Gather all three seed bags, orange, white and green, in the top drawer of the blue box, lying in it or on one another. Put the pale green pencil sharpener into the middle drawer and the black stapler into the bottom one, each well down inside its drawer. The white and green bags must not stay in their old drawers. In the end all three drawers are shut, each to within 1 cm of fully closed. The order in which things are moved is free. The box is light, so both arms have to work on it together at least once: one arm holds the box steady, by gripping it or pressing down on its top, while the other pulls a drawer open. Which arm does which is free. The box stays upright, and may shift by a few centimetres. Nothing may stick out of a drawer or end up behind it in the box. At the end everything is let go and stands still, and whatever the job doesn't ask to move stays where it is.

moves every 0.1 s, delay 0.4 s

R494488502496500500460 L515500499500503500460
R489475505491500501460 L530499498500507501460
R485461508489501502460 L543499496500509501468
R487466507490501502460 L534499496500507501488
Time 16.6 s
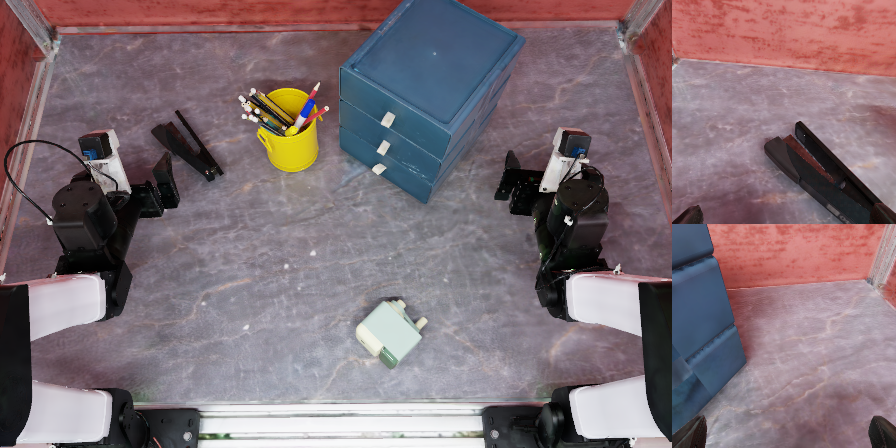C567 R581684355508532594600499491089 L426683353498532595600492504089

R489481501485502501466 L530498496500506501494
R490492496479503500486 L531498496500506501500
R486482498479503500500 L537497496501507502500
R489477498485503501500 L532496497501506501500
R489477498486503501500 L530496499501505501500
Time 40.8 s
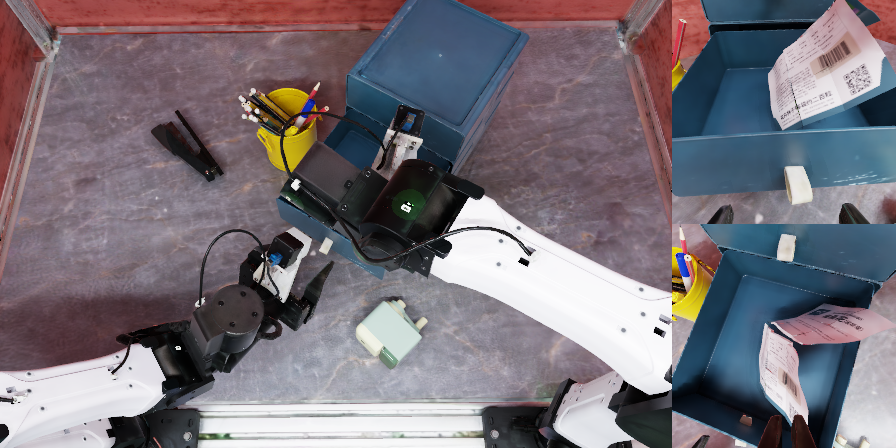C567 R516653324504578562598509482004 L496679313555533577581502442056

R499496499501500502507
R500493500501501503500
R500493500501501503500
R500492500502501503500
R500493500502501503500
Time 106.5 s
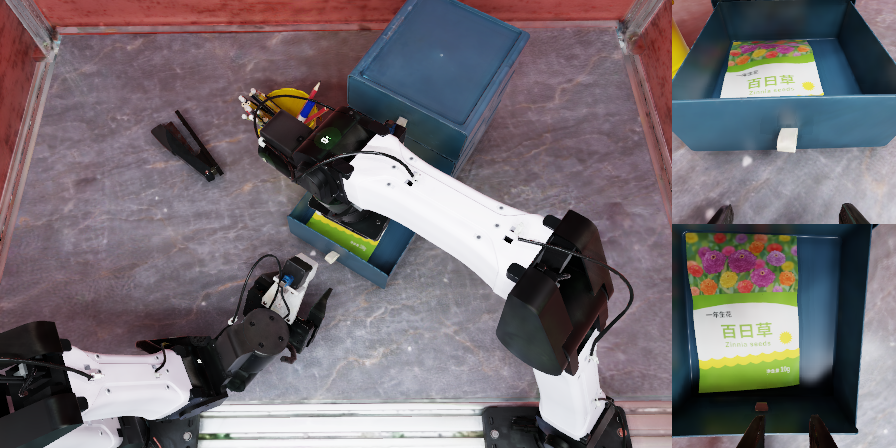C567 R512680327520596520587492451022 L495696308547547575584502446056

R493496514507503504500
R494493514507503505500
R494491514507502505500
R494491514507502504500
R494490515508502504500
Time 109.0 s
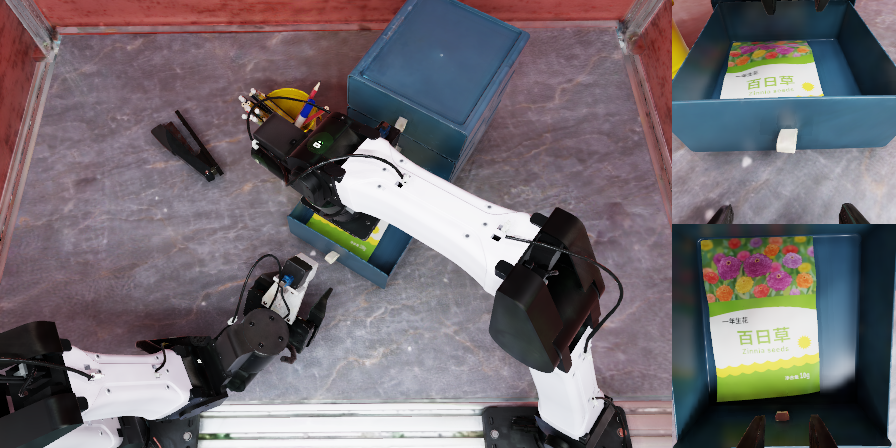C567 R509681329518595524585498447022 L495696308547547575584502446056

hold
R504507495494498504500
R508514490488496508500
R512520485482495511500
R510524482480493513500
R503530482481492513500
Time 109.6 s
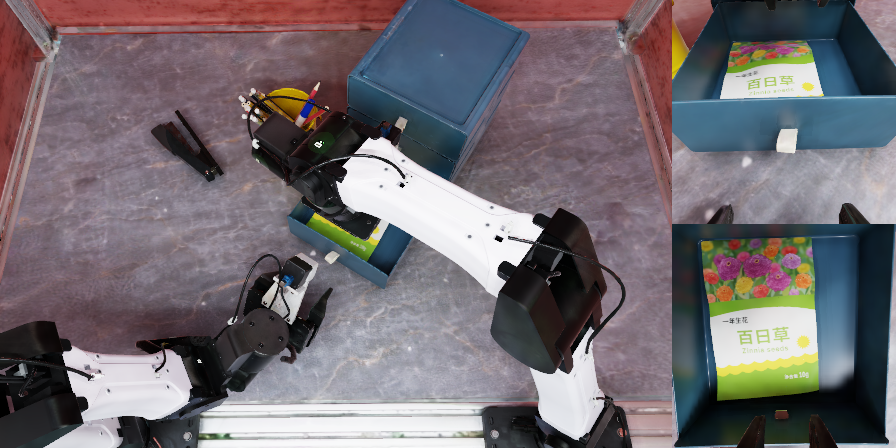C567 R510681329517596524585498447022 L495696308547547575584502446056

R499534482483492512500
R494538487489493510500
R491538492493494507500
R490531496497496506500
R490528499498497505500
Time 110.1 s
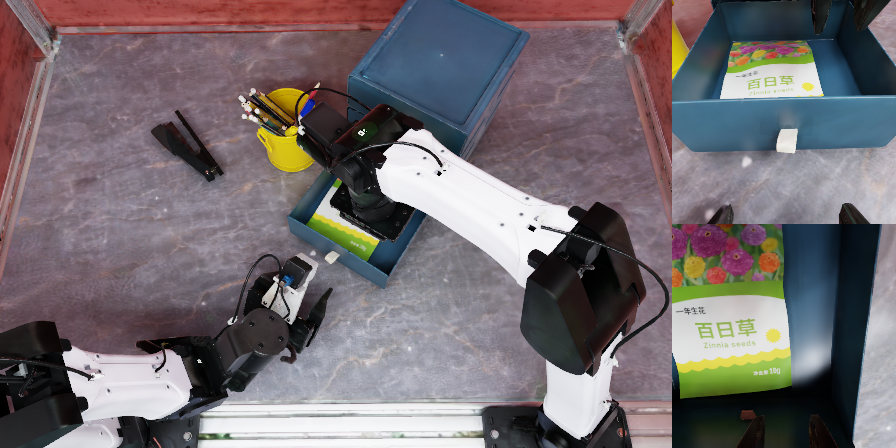C567 R517688325507600504586496449022 L495696308547547575584502446056

R493529498498497503500
R495529497497497502500
R497528496497497501500
R497527496497498500500
R498528495496498499500
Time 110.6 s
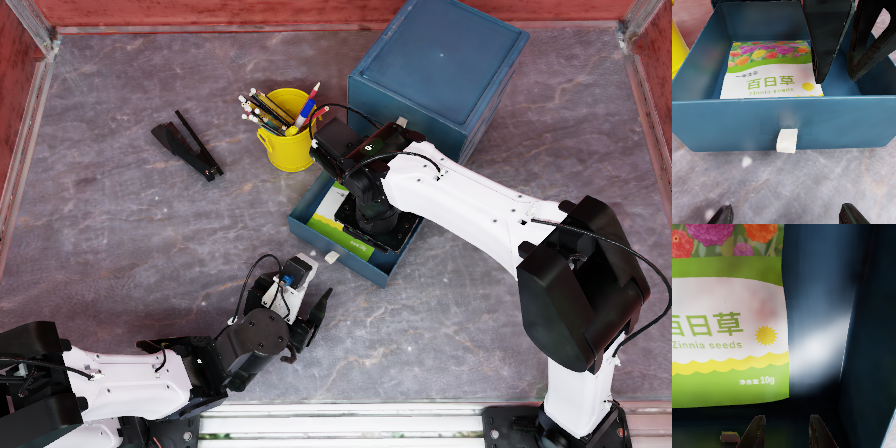C567 R516696323501600501588500452022 L495696308547547575584502446056

R499527495496498499500
R499528494495498499500
R500528493495498499500
R500527493495498499500
R500525492495498499500
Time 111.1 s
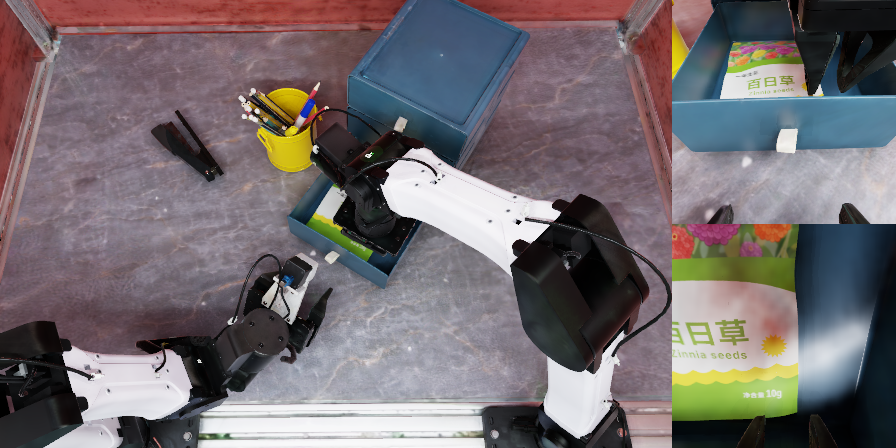C567 R515699324499600502588502452022 L495696308547547575584502446056

R500522492495498499500
R501521492495498499500
R501520492495498498500
R501520492495498498500
R501517493496498498500
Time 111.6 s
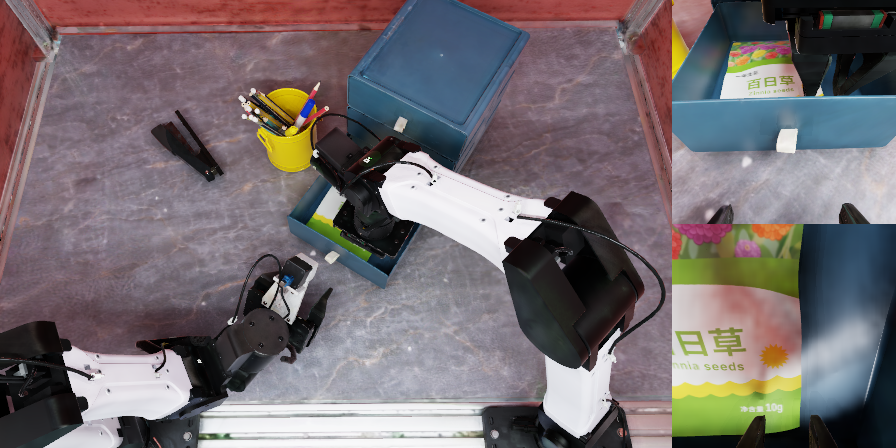C567 R515702324499600503588502452022 L495696308547547575584502446056

R500510495497499500500
R499503498
R499502498
R499502497
R500502498
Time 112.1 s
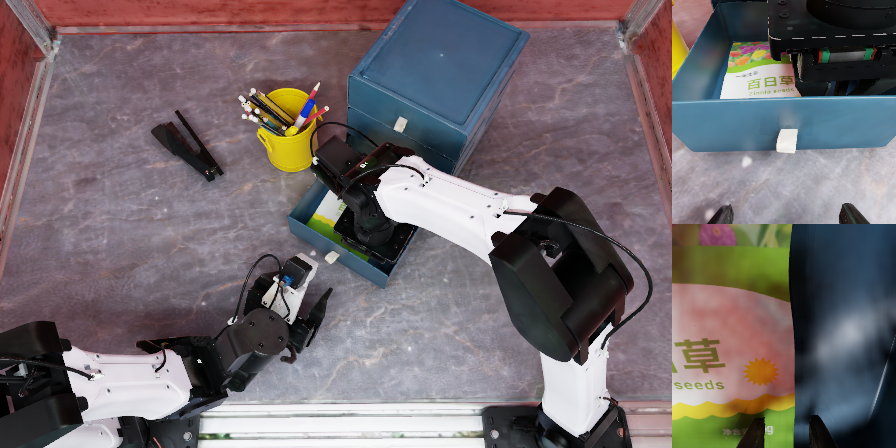C567 R516706323500600499588499453023 L495696308547547575584502446056

R501502499
R501502499
R501502499500500499495
R501501499500500499495
R501501499500500499494
R502501499499500499494
R503501498499500499494
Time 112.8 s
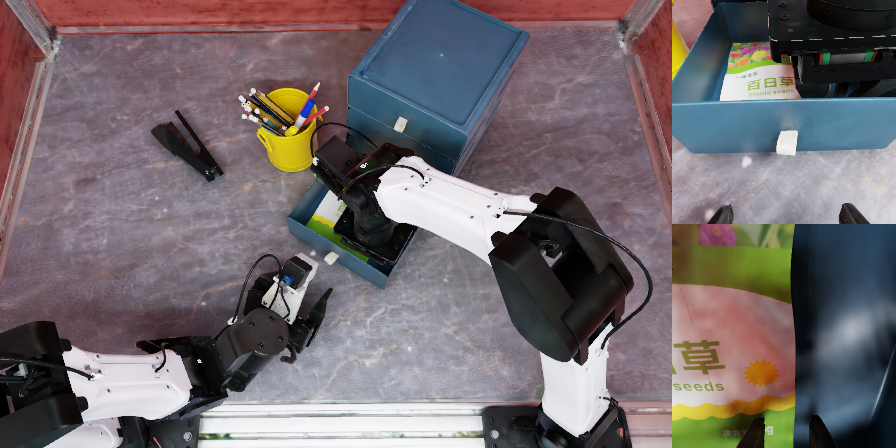C567 R515706323499600499588500453021 L495696308547547575584502446056

R503501498499500498495
R502501498499500498495
R502501499500500499495
R502501500500500499495
R501501500500500499495
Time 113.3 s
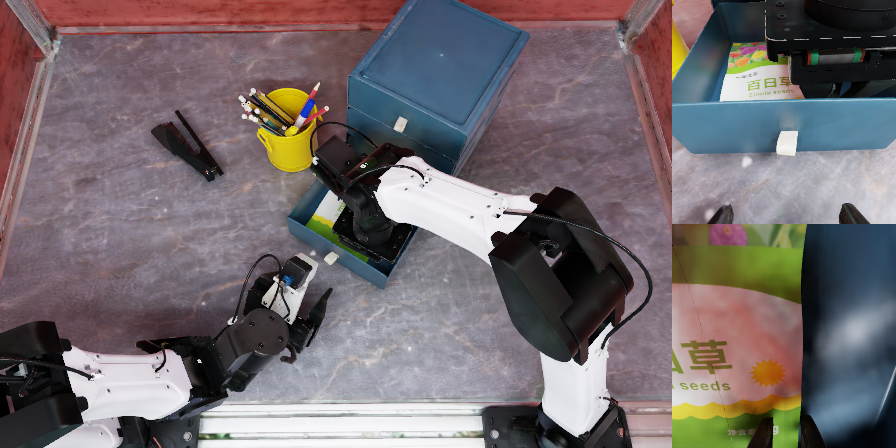C567 R515706323499600499589500454012 L495696308547547575584502446056

R500490498500500499495
R499480496500500499507
R497471494
R494462491
R491454494506501499500
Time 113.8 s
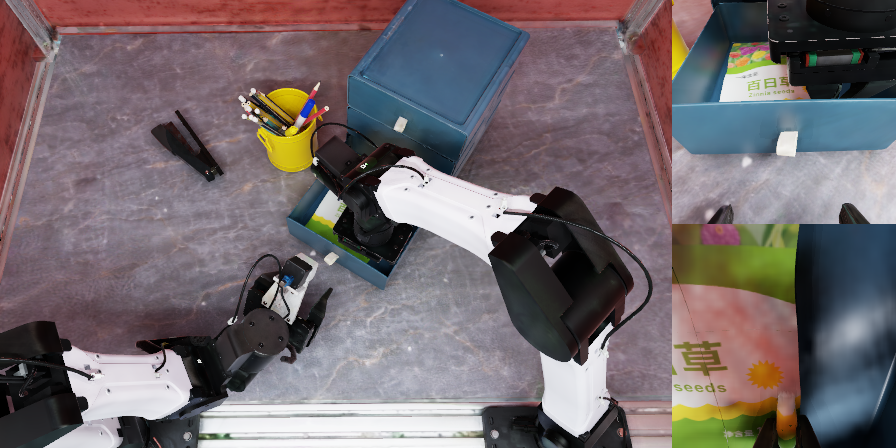C567 R515706323499600498589500453009 L495696308547547575584502446056

R491449495510503498500
R494444499517504496500
R497442503522505494500
R502445507525502494500
R505448510527500495500
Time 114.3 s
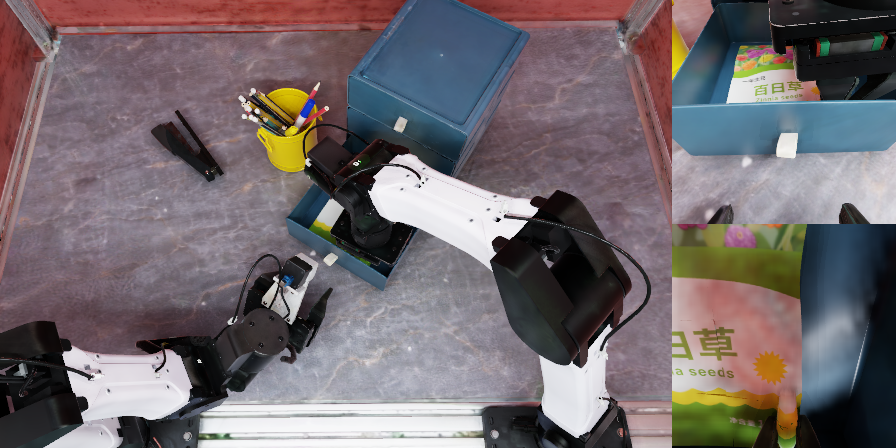C567 R515701319504600497589495454009 L495696308547547575584502446056

R508450514529497496500
R510452515531495497500
R510454516531493498500
R506454518532491499500
R503452519532488500500
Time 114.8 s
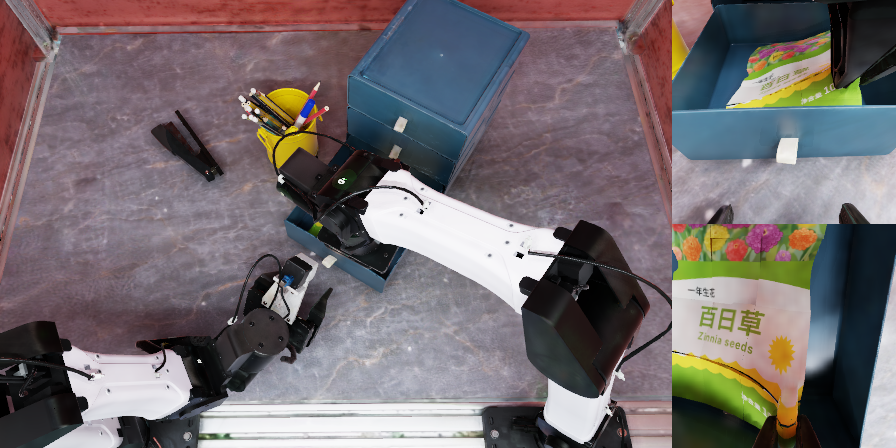C567 R514688318512597520589498455009 L495696308547547575584502446056

R500450520531486501500
R498447519530485502500
R495445518530484502500
R494443516529482502500
R493442515528481502500
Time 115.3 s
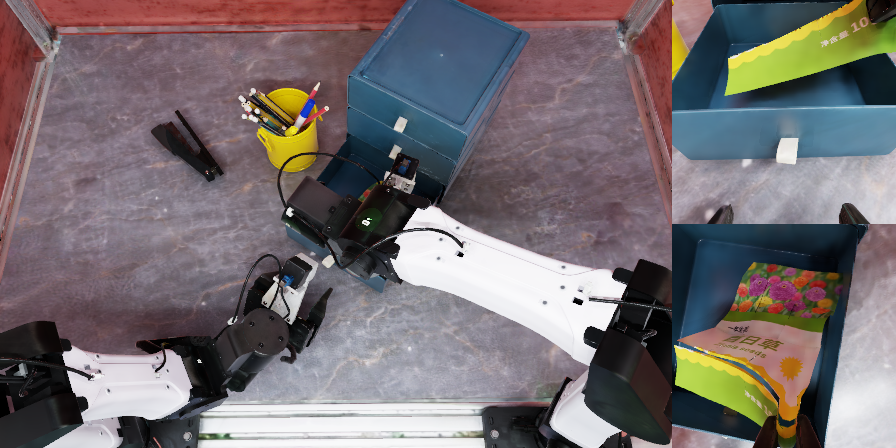C567 R518679320512587547595504469009 L495696308547547575584502446056

R492441515527481502500
R491440514527481502500
R491436513527480502500
R493432513526480502500
R496421516525480502500 L509483513501500499495
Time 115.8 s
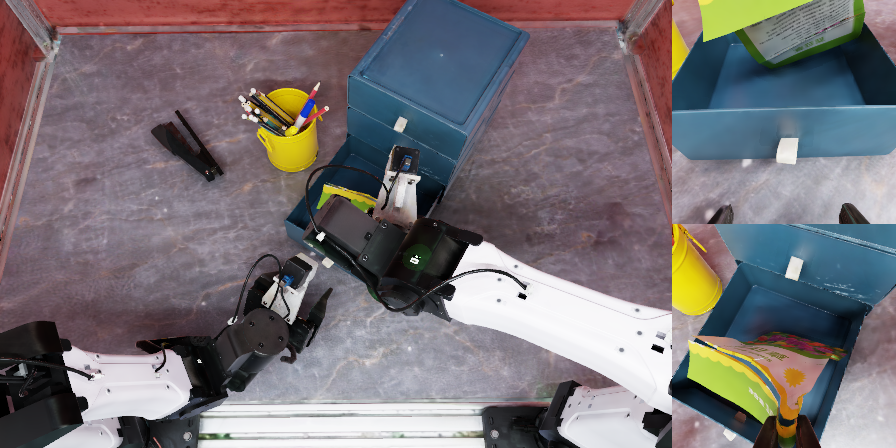C567 R519668322499573568600507494009 L495696308547547575584502446056

R498413518524480502500 L519467527502499499495
R499429515518486503500 L518469524502500499494
R498421515518484504500 L521465525502501499494
R499411515518482504500 L519470524501503502494
R500420512516486506500 L514479519500502503494
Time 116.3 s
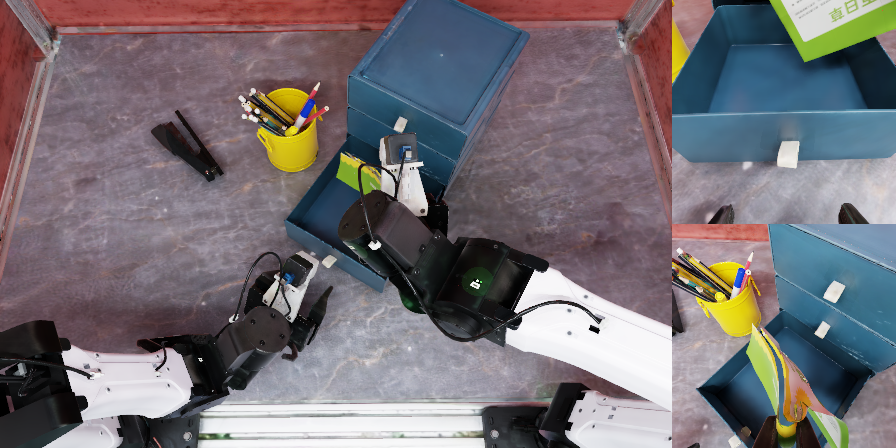C567 R519653326483558580598500521009 L497693312546546576585501447052

R501411510517484506500 L519474524502502502494
R503410508517481503500 L521477527502502503494
R503424507515485504500 L516485522501502503495
R508430513514485503500 L520477527502502501500
R511443518512483501500 L523475529502502501500
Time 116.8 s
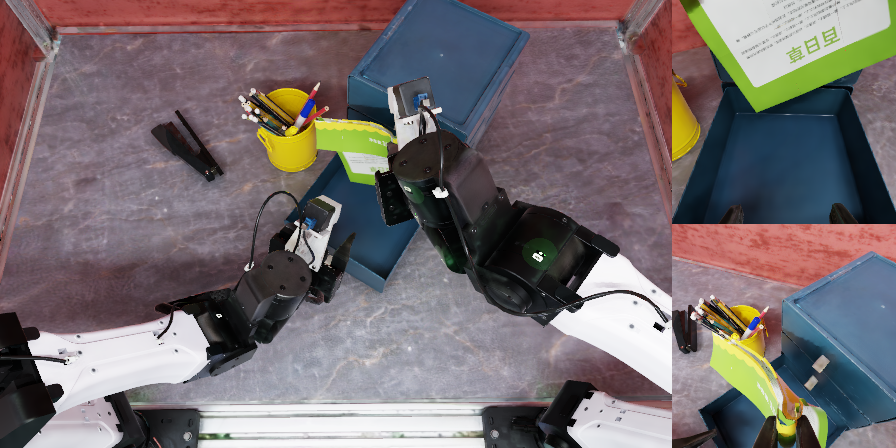C567 R519635332470550582592494538009 L506677323548539579586499448043

R518450528511485502500 L526472534502502502500
R519456529511486504500 L525472531503502501500
R513465524510485505500 L520479525502502502500
R505465516510487505500 L514490516500502503500
R502461513512488506500 L507499508499502504500
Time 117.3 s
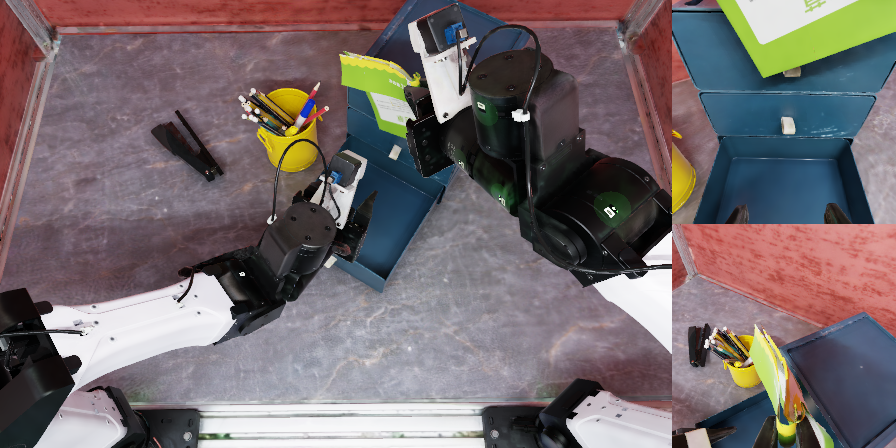C567 R526619342460544581587489549009 L515665337548535581586499449040

R502456511513489506500 L502503501499502504500
R505456512514491506500 L501505499499502503500
R506456512514493506500 L501503500
R502458508513494505500 L501502500
R501457506514494505500 L501502500
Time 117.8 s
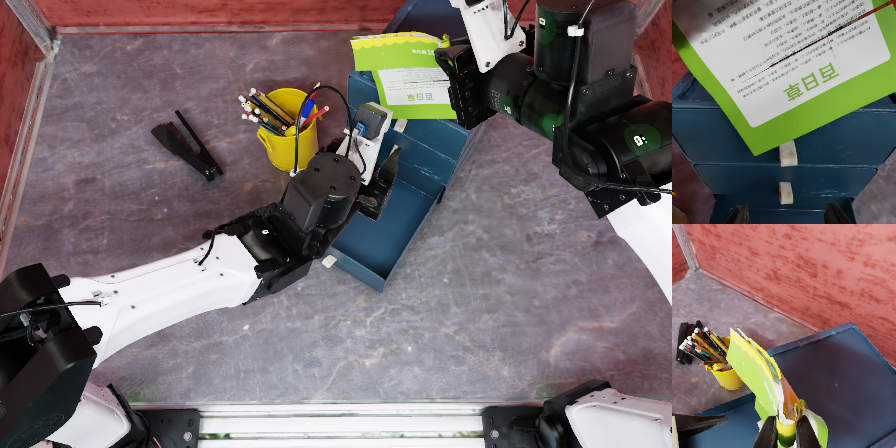C567 R532621352452547574581491558009 L520658344548532582586500449040

R501456505514495505500 L501502500
R503458505514496505500
R502458506514497505500
R502458506513497504500
R501457505513497504500 L501498501
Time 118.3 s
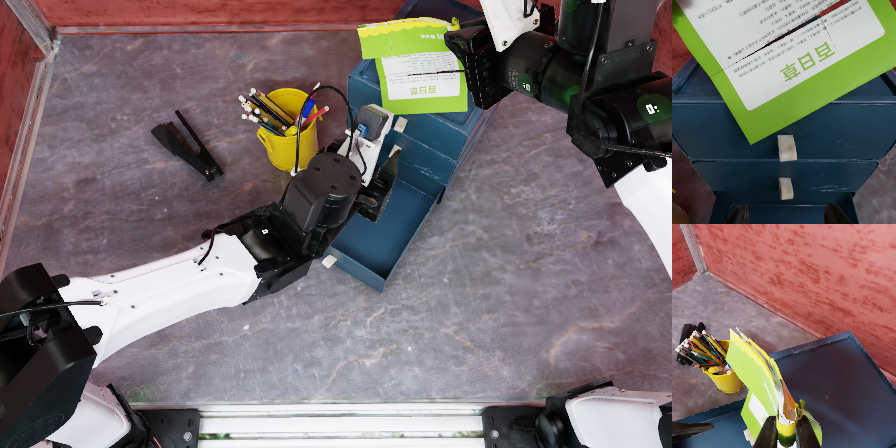C567 R535621357448546572578492562009 L520659344548534581586501448040

R501457502513498504500 L500498501
R500460498513498504500
R500462497512498504500
R500462498512499504500
R500462498512499503500
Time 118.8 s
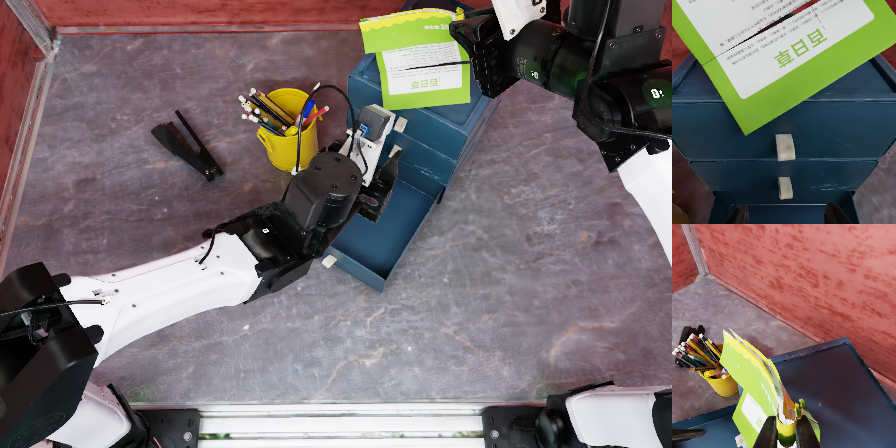C567 R536620360446545572577492563009 L520659344549534581585502448040

R500464498512499503500
R501470497510499503500
R501481496506500502500
R501490497503500501500
R500497499
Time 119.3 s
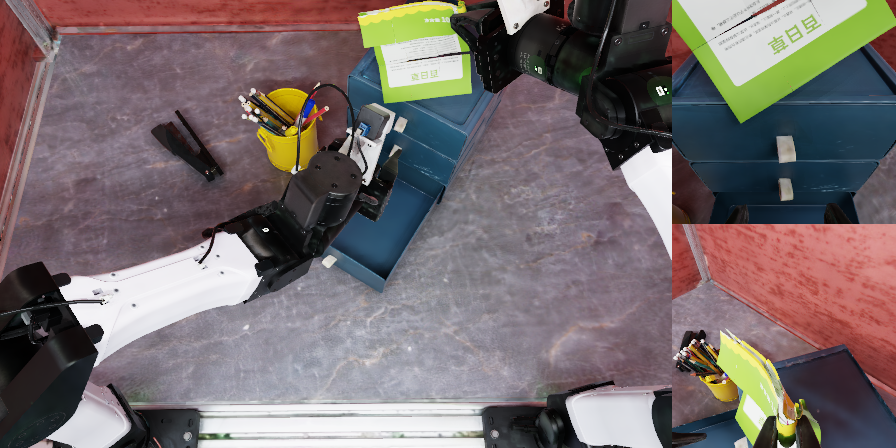C567 R536615360445540573577490563009 L520659344549534581585502448040

R500502500
R500504500
R500504500
R500503500
R500503500
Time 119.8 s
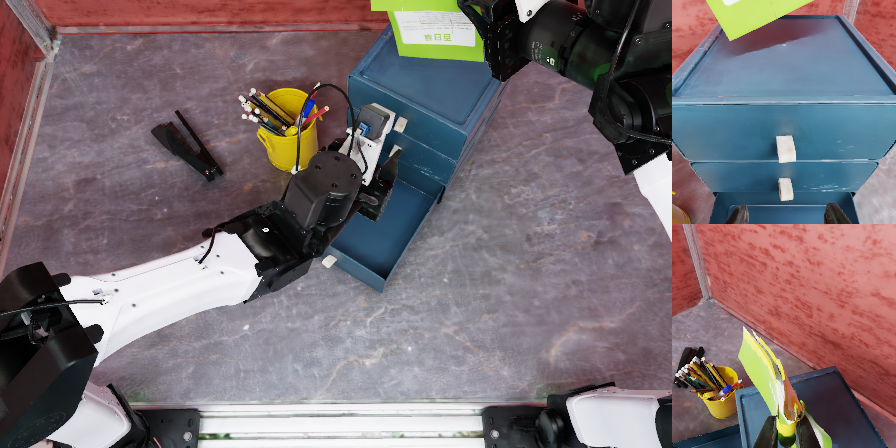C567 R536609360444534575577487563009 L520659344549534581585502448040

R500503500
R500503500
R500503500
R500503500
R500503500
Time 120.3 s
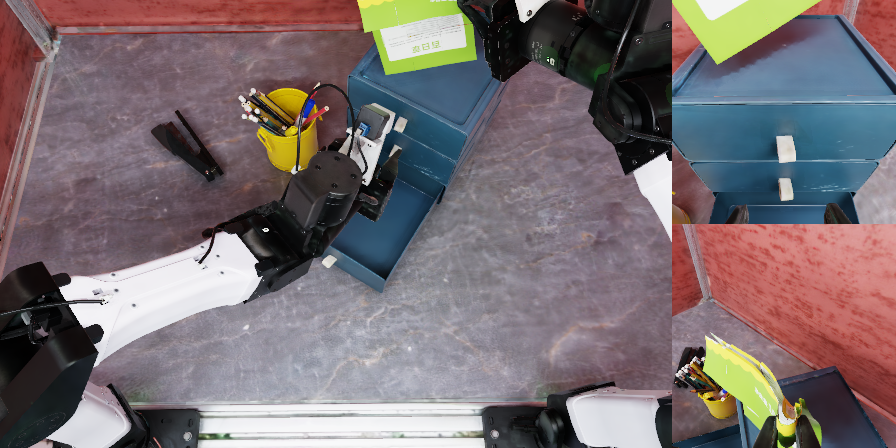C567 R536609360444534575577487563009 L520659344549534581585502448040

R500503500
R500503500
R500503500
R500502500
R500502501
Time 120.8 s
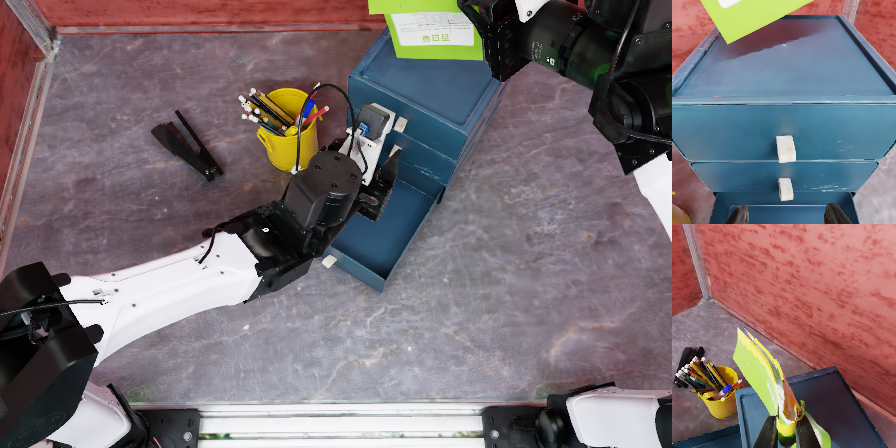C567 R536609360444534575577488563009 L520659344549534581585502448040

hold
hold
hold
hold
hold
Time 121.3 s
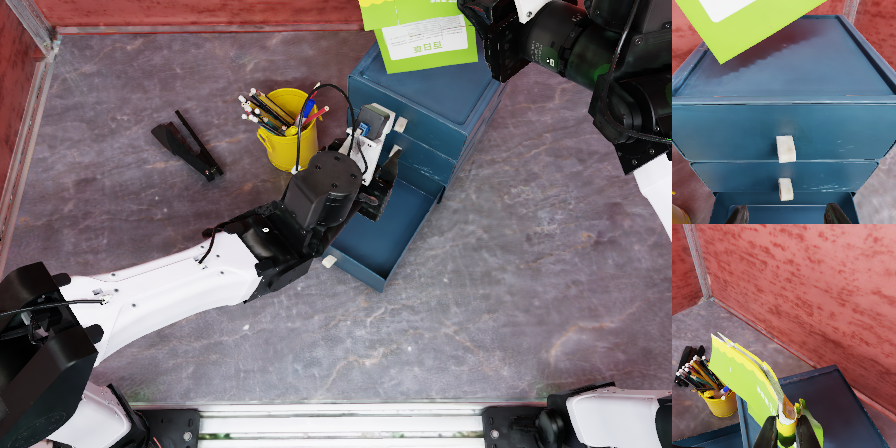C567 R536610359444535575577488563009 L520659344549534581585502448040

hold
hold
hold
hold
hold
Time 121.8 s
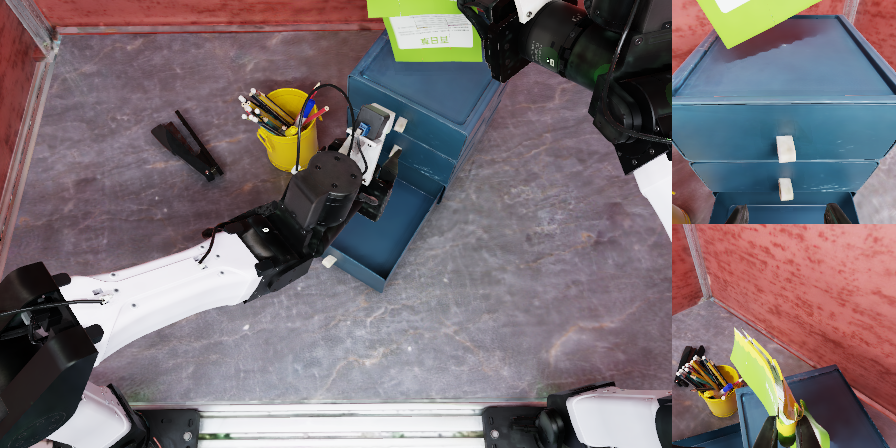C567 R536610359444535575577488563009 L520659344549534581585502448040

hold
hold
hold
hold
hold
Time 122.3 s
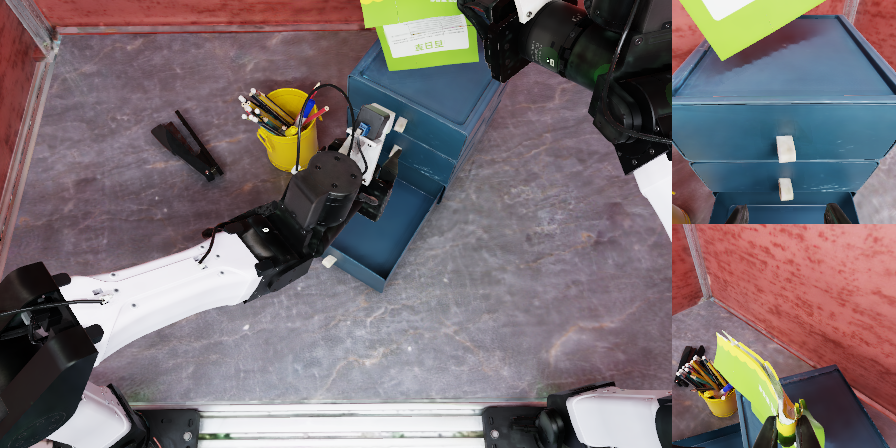C567 R536610359444535575577488563009 L520659344549534581585502448040

hold
hold
hold
hold
hold
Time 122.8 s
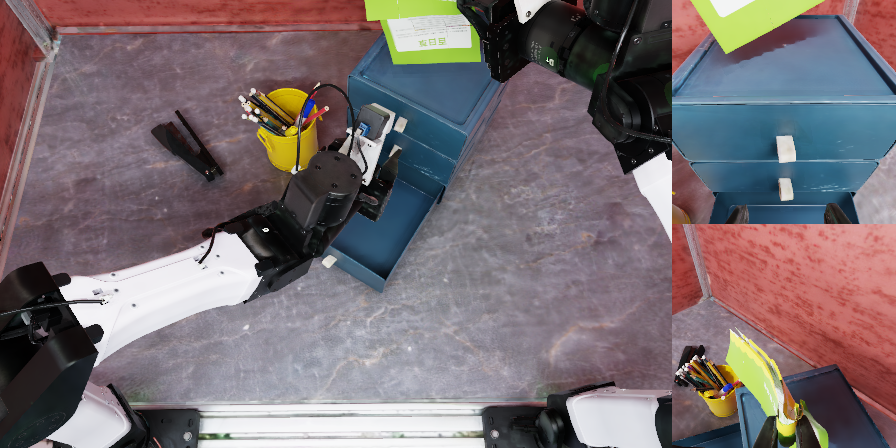C567 R536610360444535575577488563009 L520659344549534581585502448040

hold
hold
hold
hold
hold
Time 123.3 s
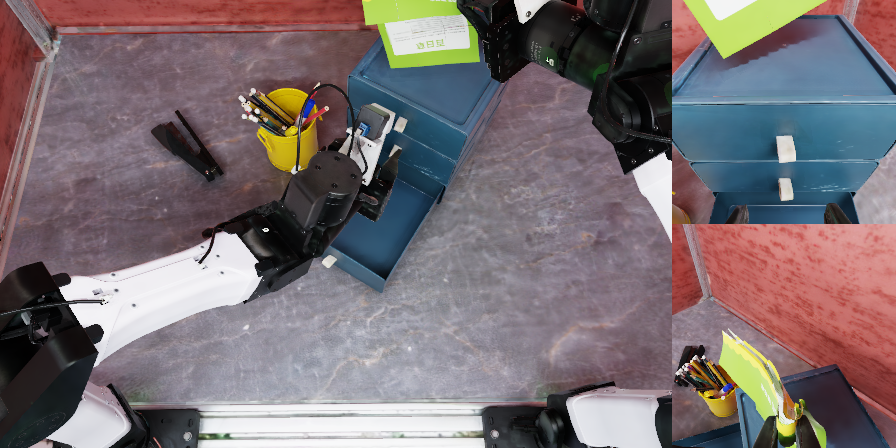C567 R536610360444535575577488563009 L520659344549534581585502448040

hold
hold
hold
hold
hold
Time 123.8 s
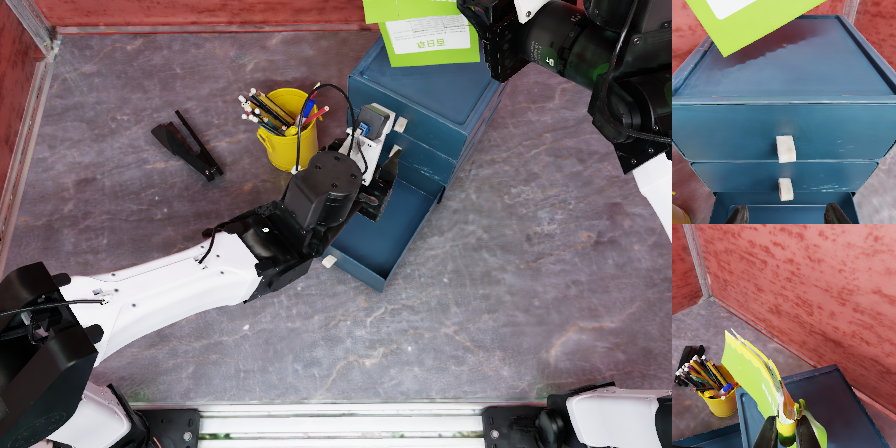C567 R536610360444535575577488563009 L520659344549534581585502448040

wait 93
L509502512
L518504524
L522504530
L521504528
L516502522
L512500514
L508500509
L504502505500500501495
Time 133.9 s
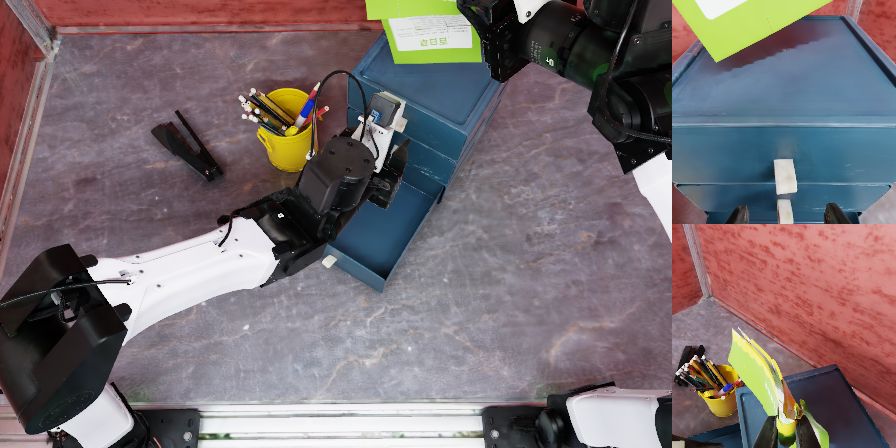C567 R536610360444535575577488563009 L525661351548534581586501448039

L504502505500500501495
L504502505500500501494
L503501504500500501494
L501501503500500501494
L500500501501500501494
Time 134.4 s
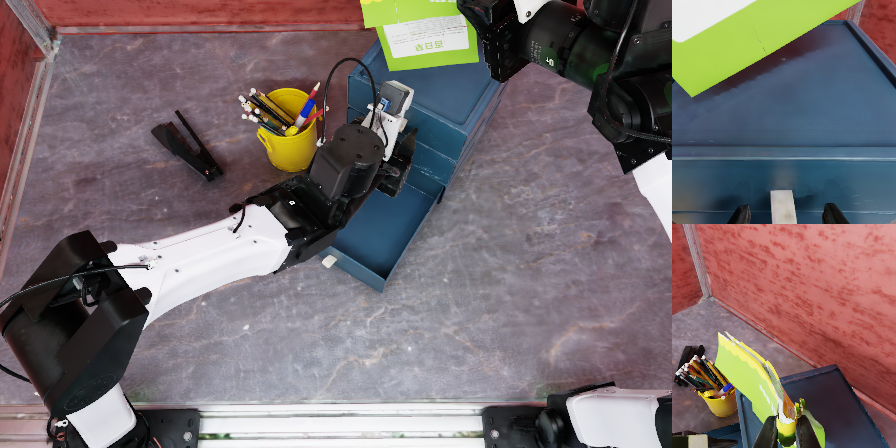C567 R536610360444535575577488563009 L527661354549534581586501448036

L500500501501500500494
L501500500500500500494
L501500500500500500494
L500499500500500499494
hold
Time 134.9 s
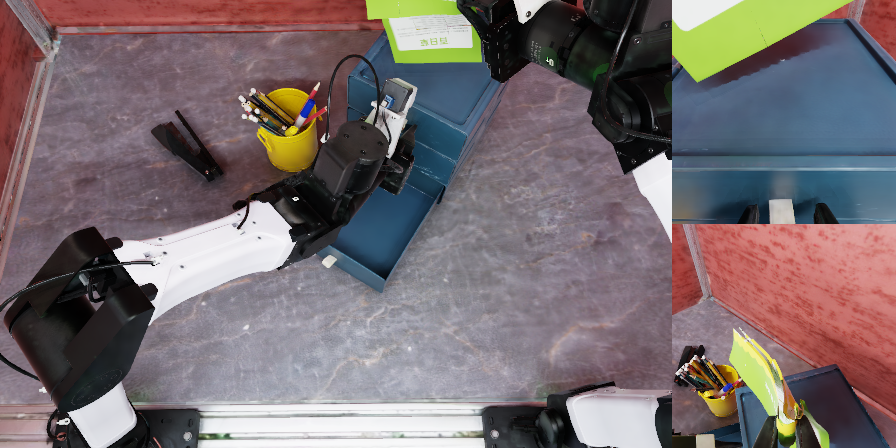C567 R536610360444535575577488563009 L527661355548534581585502448026

hold
hold
hold
hold
L500499500500500500495
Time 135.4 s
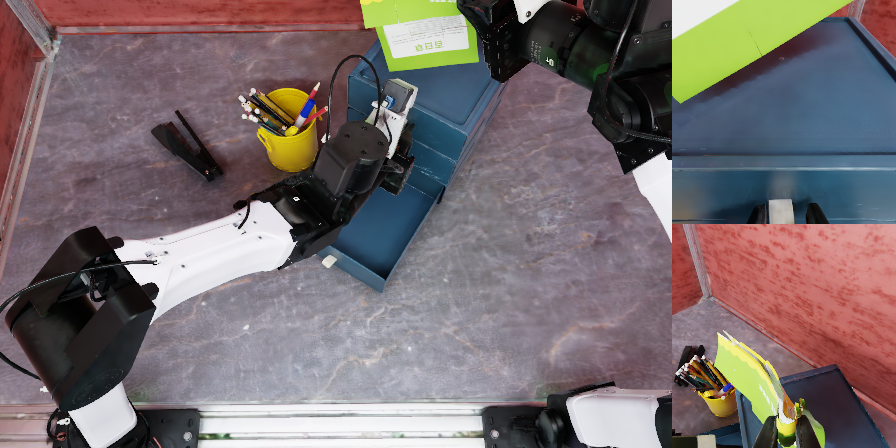C567 R536610360444535575577488563009 L527661355548534581585502448020

L500499500500500500495
L501499500500500500494
L501499499500500500494
L502499499500500500495
L502499498500501500495
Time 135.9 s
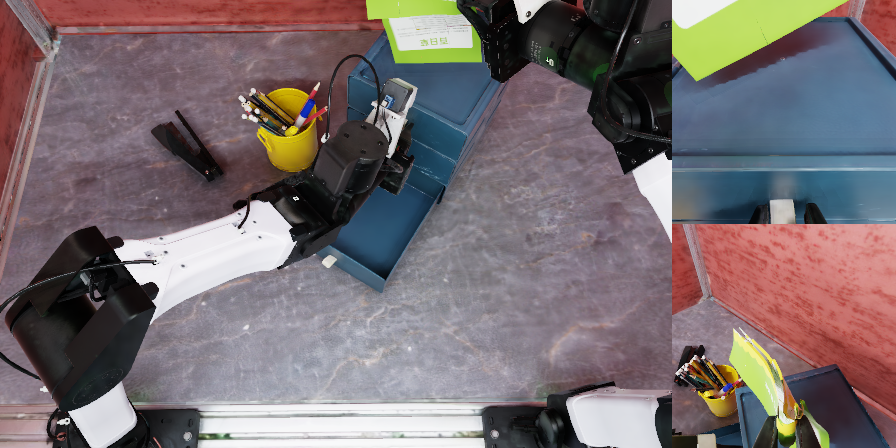C567 R536610360444535575577488563009 L527661355548535581586502448016

L501499499500500500495
L494499490500500500507
L488499480
L479500469
L473499461
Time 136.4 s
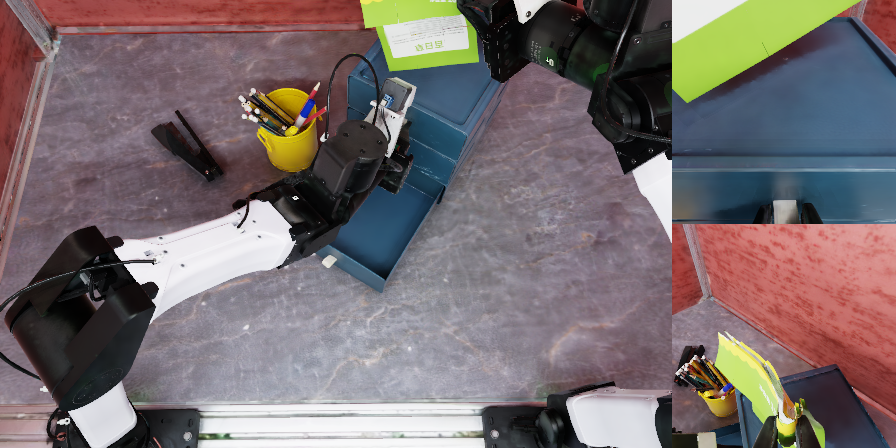C567 R536610360444535575577488563009 L527661355548534581586502449014

L477499466
L477499466
L476498465
L476498464
L475498463
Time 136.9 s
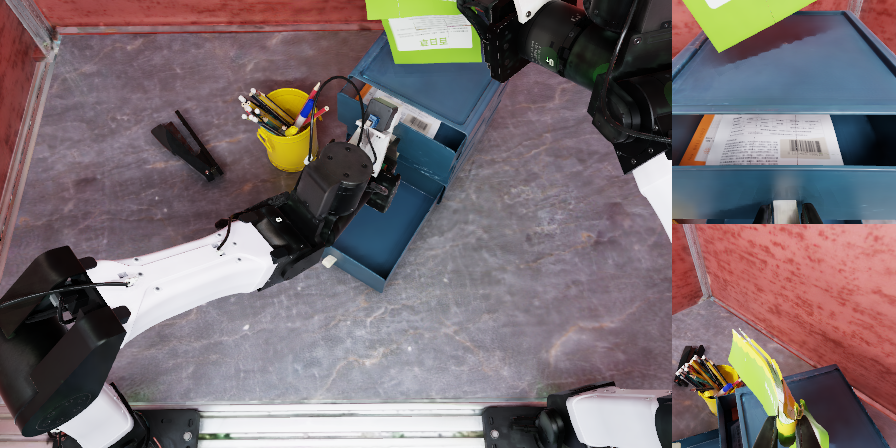C567 R536610360444535575577488563009 L521661346548535581586502449014

L474497462
L476497464
R491502487 L478497467
R483503475 L480497471
R477503463501500501500 L480496470
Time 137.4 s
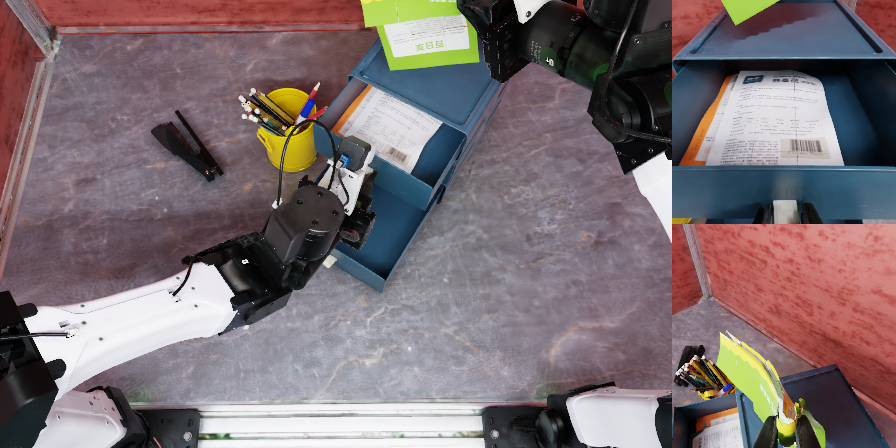C567 R536610360444535575577488563009 L513662333547535581586502449014

R481494467503501502500 L484496476
R485491468504502504500 L488496482
R485494470504504504500 L491495487
R482501467503503504500 L492495488
R490512479502505506500 L494495490
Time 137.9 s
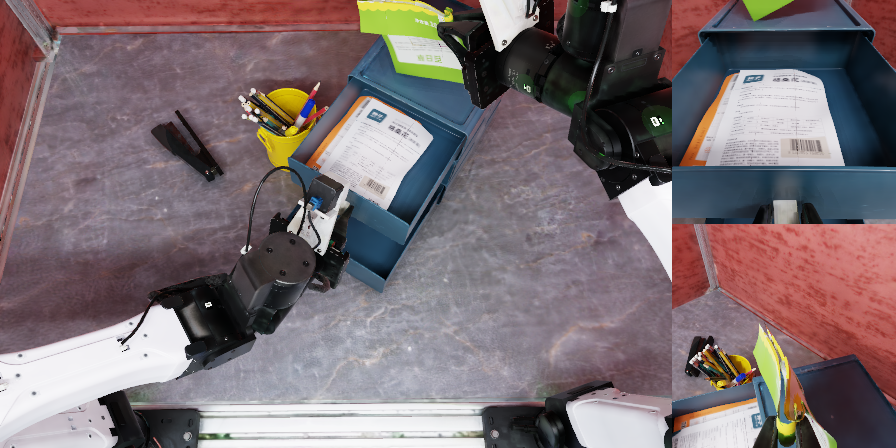C567 R529615351442537573575488565009 L505662321547536581586502449014

R500521494503507509500 L496495493
R506521503503507509500 L497495495502501498500
R508519510503507510500 L498495495502501498500
R510511514505507511500 L499495497502501498500
R514508516505508511500 L500495499502501498526
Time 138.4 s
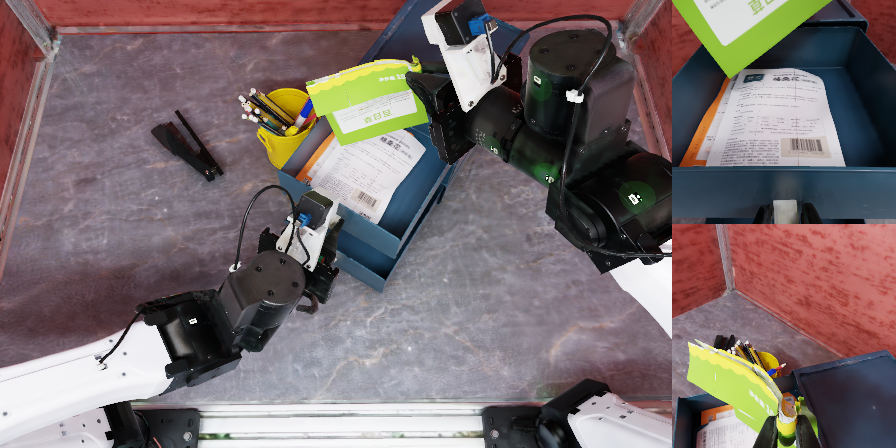C567 R524621340442535574576490564009 L504662318547536581586503449014

R516508517505509510500 L501495500502501498526
R505507501501512509500 L489497491501500499532
R494509486496516509500 L476504483499500502518
R492504483495513507500 L476508484498499504509
R494502480493516507500 L468510494498498505500
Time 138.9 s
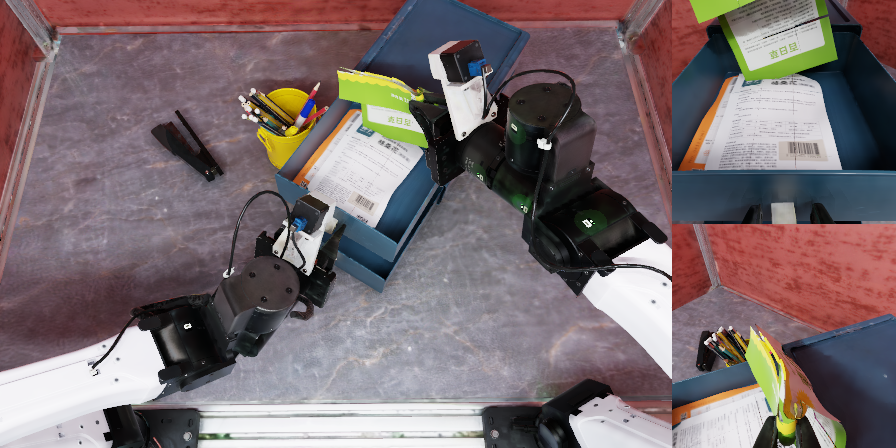C567 R527636345447533578582497557009 L503659316549532581585501448039

R500508481490520506500 L461517503497497507500
R500511482490518504500 L463523504496498508500
R501511482487520504500 L476520504496498508500
R504509484485523504500 L492519500495501508500
R502508483483525504500 L498521500495501508500
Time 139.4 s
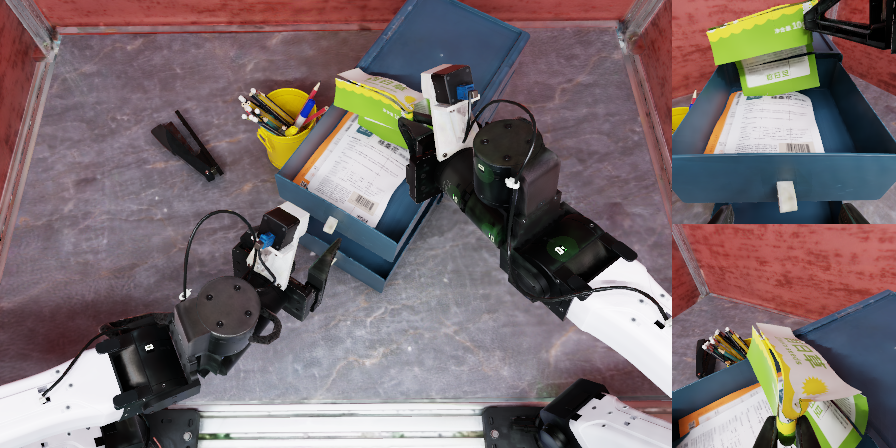C567 R522640339456535583589506545009 L495654311552527581584498446055

R502509482482525504500 L497519500495500507500
R506513483481526503500 L497517502496499506500
R508515483480526502500 L496517502496499506500
R509517483479525502500 L497514502497499505500
R509518483478524501500 L497509501498499504500
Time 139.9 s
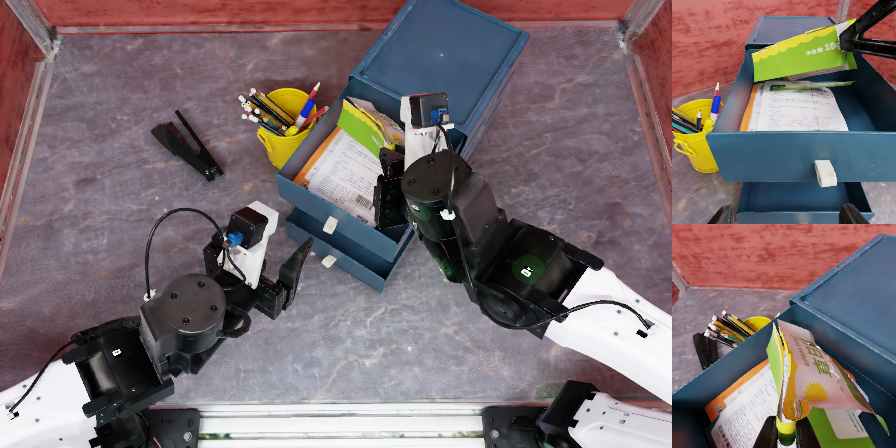C567 R517644331471548583596517524009 L490655312551528581585499447055

R511519483477523501500 L498505500
R511520483477521501500 L499502500
R512521483475518501500
R511523484473516501500
R510523486472515502500
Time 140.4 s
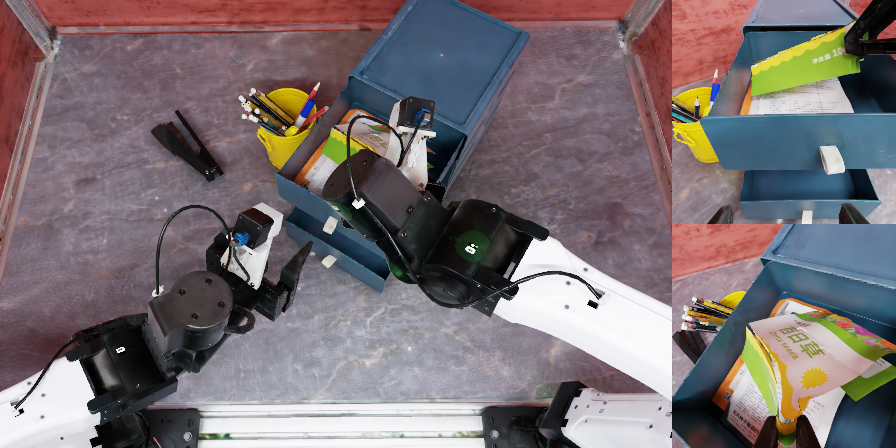C567 R514648327489567574597524493009 L489659312549533580585502447055

R511524487471514502500
R510524486470513502500
R508523484470512502500
R507517484478508500500
R508510484485505499500
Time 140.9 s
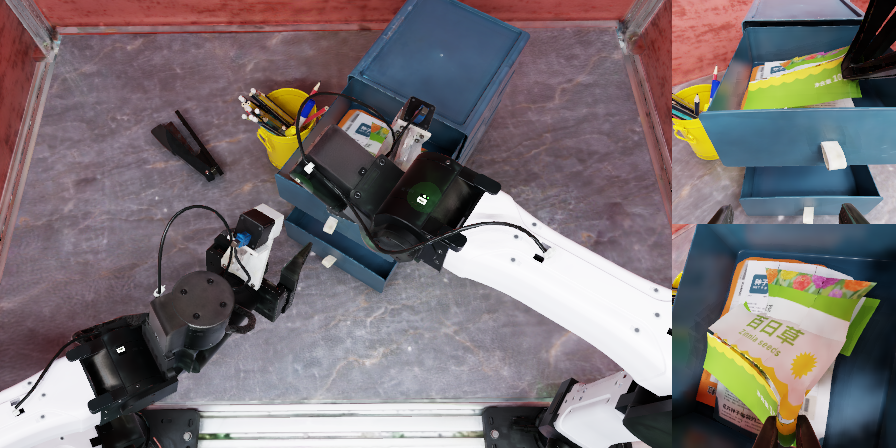C567 R514656326497585553592524467009 L489659312549534580585502447055

R509503485491502498514
R509500489494501497512
R509499492495501497507
R509498493496501497500
R508499495497501497500
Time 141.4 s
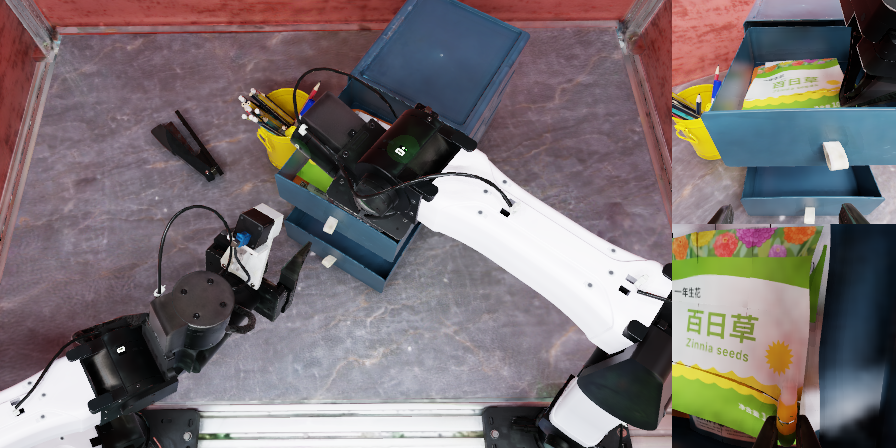C567 R514662324498594534587518454013 L489659312549534581585502448055

R506500496498501497500
R504501498
R502501500
R500486504506503500509
R499473508512505502509
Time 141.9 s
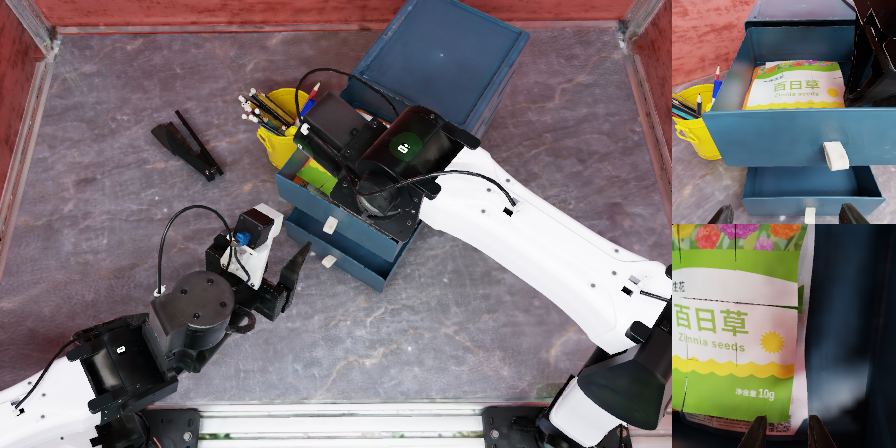C567 R516661322500595530587515453021 L489659312548534581585502448055

R499466510515506502506
R499467512514505503500
R498470511511504503500
R498473511510502503500
R498478509508502503500
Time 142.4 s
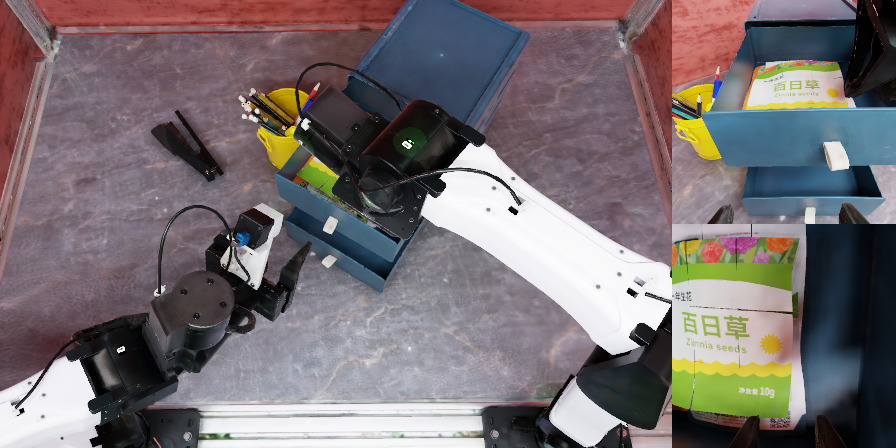C567 R516656324500593535585519450030 L489659312548534581585502448055

R499485508506501501500
R499488507505501501500
R498490507505500501500
R499492507504501500500
R499491508505501500500
